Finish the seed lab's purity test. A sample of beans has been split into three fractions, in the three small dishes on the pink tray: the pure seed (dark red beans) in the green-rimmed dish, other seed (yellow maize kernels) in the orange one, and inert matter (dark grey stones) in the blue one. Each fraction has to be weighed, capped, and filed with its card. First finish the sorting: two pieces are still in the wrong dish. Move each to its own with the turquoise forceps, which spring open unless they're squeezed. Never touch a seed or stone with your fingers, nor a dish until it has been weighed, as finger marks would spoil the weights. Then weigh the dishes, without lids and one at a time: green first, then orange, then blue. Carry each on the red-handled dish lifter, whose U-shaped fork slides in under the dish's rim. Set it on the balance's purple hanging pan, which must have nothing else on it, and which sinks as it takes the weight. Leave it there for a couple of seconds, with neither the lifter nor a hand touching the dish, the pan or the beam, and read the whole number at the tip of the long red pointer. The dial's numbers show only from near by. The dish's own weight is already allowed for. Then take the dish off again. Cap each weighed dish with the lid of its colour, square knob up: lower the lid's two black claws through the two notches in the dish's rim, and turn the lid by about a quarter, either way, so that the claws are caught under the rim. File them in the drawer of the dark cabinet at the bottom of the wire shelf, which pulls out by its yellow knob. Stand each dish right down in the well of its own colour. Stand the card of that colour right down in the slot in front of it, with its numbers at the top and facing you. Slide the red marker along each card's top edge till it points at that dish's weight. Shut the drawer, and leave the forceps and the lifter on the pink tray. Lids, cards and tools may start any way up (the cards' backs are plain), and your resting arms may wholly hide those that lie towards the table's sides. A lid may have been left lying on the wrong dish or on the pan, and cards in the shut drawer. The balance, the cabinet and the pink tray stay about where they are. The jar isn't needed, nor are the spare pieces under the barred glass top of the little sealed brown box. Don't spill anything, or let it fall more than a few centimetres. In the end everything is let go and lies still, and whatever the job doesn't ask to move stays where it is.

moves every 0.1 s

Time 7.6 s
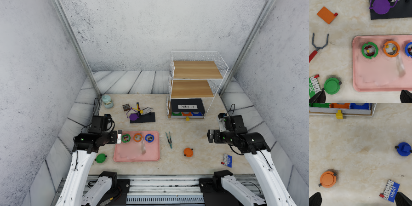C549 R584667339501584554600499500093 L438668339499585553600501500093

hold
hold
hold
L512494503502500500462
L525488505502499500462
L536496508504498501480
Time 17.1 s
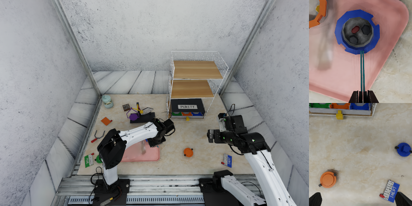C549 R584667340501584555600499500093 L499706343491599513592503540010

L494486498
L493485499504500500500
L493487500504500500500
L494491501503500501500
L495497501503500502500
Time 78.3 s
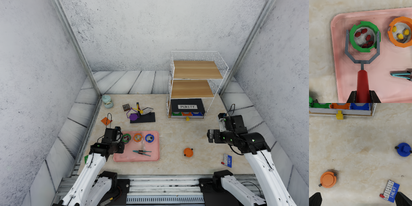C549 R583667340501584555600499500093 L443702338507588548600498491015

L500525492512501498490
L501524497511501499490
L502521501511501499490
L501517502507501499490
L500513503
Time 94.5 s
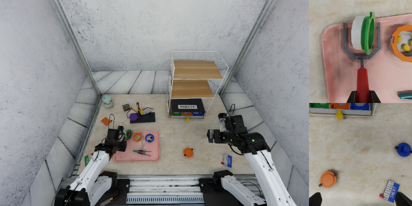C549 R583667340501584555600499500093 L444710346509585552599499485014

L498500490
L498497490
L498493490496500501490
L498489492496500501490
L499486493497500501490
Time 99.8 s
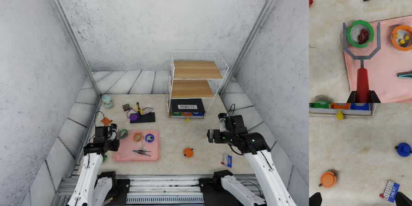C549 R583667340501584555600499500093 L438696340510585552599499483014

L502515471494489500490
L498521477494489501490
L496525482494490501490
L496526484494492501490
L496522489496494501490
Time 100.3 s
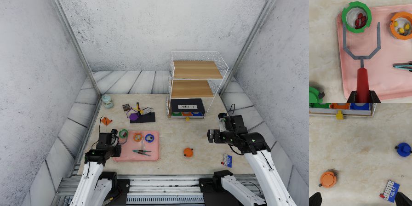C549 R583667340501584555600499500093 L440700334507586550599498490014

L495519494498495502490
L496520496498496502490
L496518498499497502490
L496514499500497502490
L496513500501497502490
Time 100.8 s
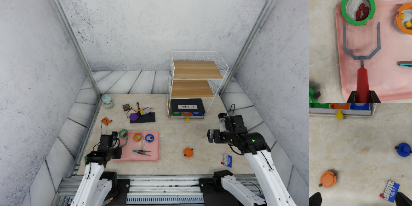C549 R583667340501584555600499500093 L439705332506588548600498491014

L496514500501497502490
L496514500
L496512499
L497508500
L496507499
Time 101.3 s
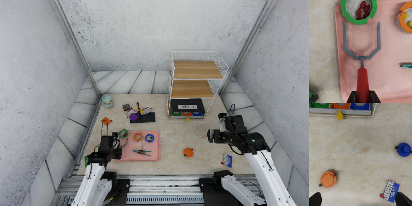C549 R583667340501584555600499500093 L439707333506587549600498491014

L496507499
L496507498
L497506498
L498503500
hold
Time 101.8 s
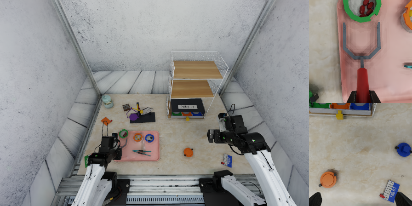C549 R583667340501584555600499500093 L439709332504587549600499494014

hold
hold
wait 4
L501502501
L502504503499501499490
L502503504
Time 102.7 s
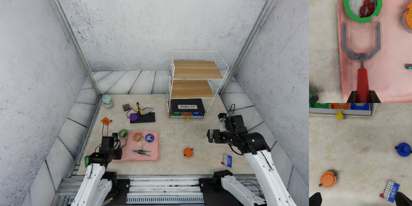C549 R583667340501584555600499500093 L439709333503588548600500494014

L501502505
L501499507
L501498509
L502498510
L502497512
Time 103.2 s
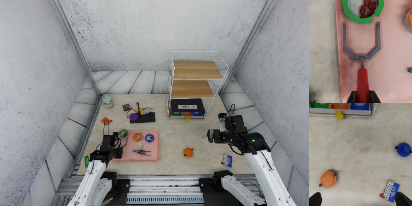C549 R583667340501584555600499500093 L439711335503589546600500494014

L502495513
L501493514503501500490
L501491515503501500490
L502491515503501499490
L502490516503501499490
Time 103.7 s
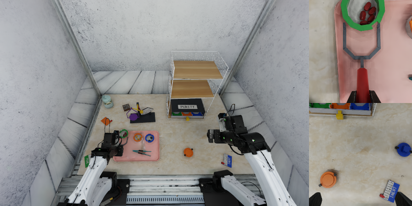C549 R583667340501584555600499500093 L439712338503589546600500494014

L502491515503501499490
L501490515
L501490515
L501490512
L502490510503501500490
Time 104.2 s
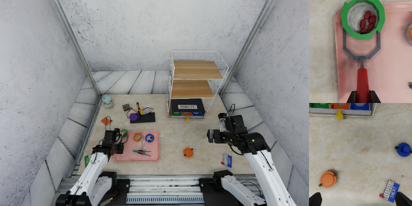C549 R583667340501584555600499500093 L439712341503589546600500494014

L501491507
L501492504
L501492504
L501492504
L501493504
L501495502
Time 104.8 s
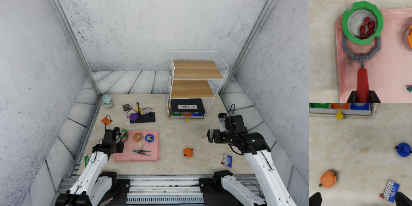C549 R583667340501584555600499500093 L439710343503588548600500494014

hold
hold
hold
hold
hold
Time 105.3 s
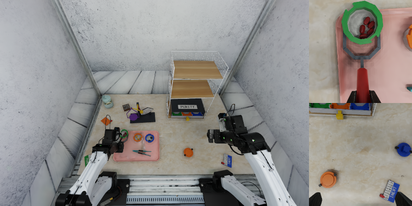C549 R583667340501584555600499500093 L439710343503588547600500493014

hold
L501497502
L501495504
L501496507
L501499508
L501501506
L501500508
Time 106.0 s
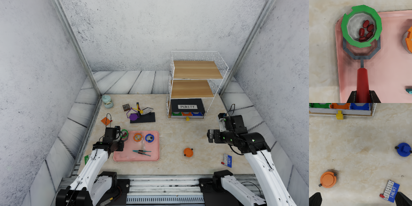C549 R583667340501584555600499500093 L440709344504589546600500493014

L501498510
L501498510
L501498511
L501498512
L501498511
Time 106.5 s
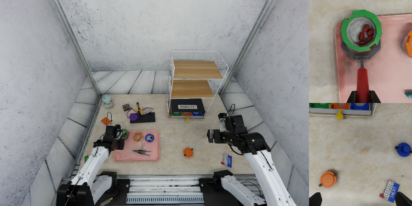C549 R583667340501584555600499500093 L440709347504589546600500493014

L500498509
L500499506
L500499505
L500499505
L500499505
L500499504
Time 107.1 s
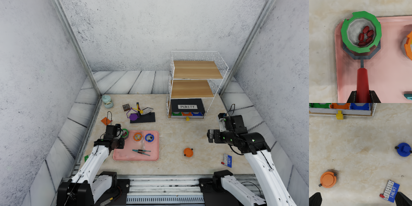C549 R583667340501584555600499500093 L440709348504588547600500493014

L500499503
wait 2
L500502498
L500502498
L500502498
L500502498
L500502498
L500502498
L500502498
L500499499
L500497500
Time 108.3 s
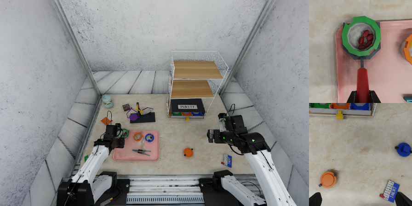C549 R583667340501584555600499500093 L440708349504588548600500493014

L500494501
L500491502
L500488504
L500488504
L500485503
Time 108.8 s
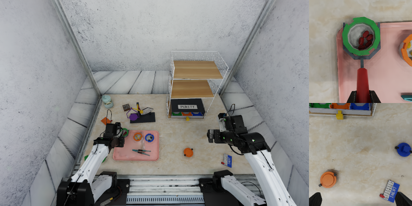C549 R583667340501584555600499500093 L440706349504588547600500493014

L500482502
L500480502
L500479500
L500485500
L500490499
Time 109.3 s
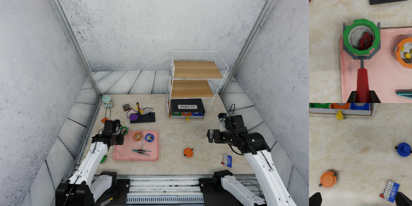C549 R583667340501584555600499500093 L440701350504588547600500493014

L500495499
L500495500
L500494501
L500494502
L500494502
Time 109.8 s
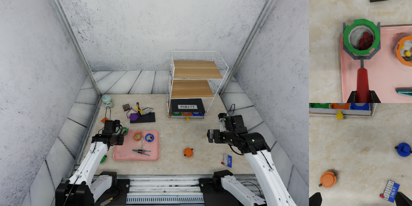C549 R583667340501584555600499500093 L440700350504589546600500493014

L500495502
L500497501
hold
hold
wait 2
L505487501500502500490
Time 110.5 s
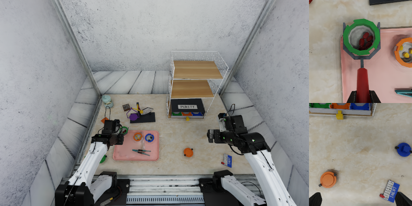C549 R583667340501584555600499500093 L440699350504588547600500493014

L510475502500503500490
L520471507500506500490
L526477509499508500490
L520493509496506500490
L510503508495503501490
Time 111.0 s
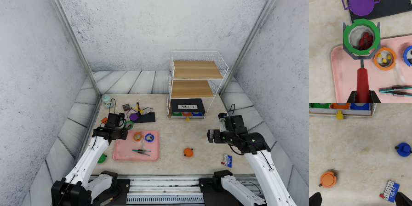C549 R583667340501584555600499500093 L449688355510586549598499482014

L503506508496501501490
L502504508497500501490
L503502508
L503502509499501501490
L503503509
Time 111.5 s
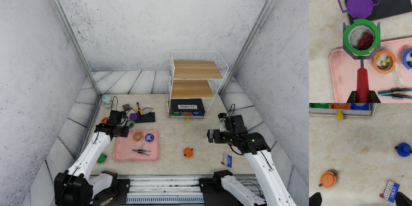C549 R583667340501584555600499500093 L450688357510588547598499482014

L503503508
L502502507
L501502505
L500502504
L500502504
L500503504
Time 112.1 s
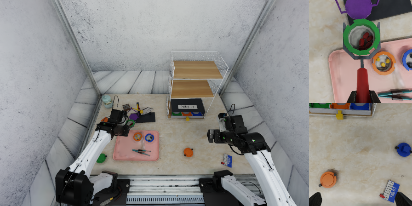C549 R583667340501584555600499500093 L450689358510588546598499481014

L500502504
L500501503
hold
hold
hold
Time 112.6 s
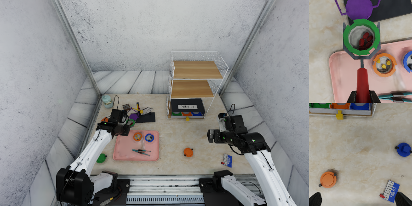C549 R583667340501584555600499500093 L450689359509588547598499482014

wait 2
L500497505
L500494510
L501494516
L501496517
L501499511
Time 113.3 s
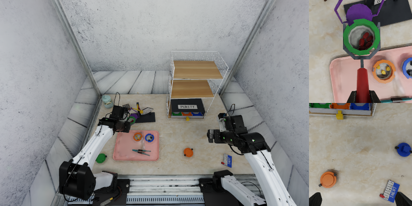C549 R583667340501584555600499500093 L451687364509588547598500482014

L501501510
L501500510
L501500512
L501499510
L500499509
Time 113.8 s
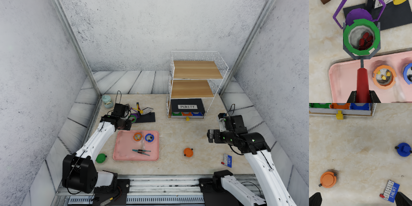C549 R583667340501584555600499500093 L452688368509588546598500482014

L499499509
L498500510
L498500510
L497499507
L498499504
